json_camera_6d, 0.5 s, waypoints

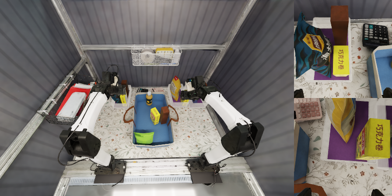R 304 -17 751, -4 7 100, 100 -6 5, 66. L -215 -63 720, 1 -10 99, 100 0 -1, 88. Camera 797, -1 -63 -77
{"right": {"position": [0.304, -0.017, 0.751], "rotation": [-0.060, -0.996, 0.067, 0.997, -0.057, 0.047], "gripper": 0.066}, "left": {"position": [-0.215, -0.063, 0.720], "rotation": [0.001, -0.995, -0.102, 1.000, 0.003, -0.015], "gripper": 0.088}}

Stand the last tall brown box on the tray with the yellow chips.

{"right": {"position": [0.144, 0.084, 0.658], "rotation": [-0.172, -0.980, 0.099, 0.980, -0.160, 0.121], "gripper": 0.066}, "left": {"position": [-0.215, -0.063, 0.720], "rotation": [0.001, -0.995, -0.103, 1.000, 0.003, -0.015], "gripper": 0.089}}
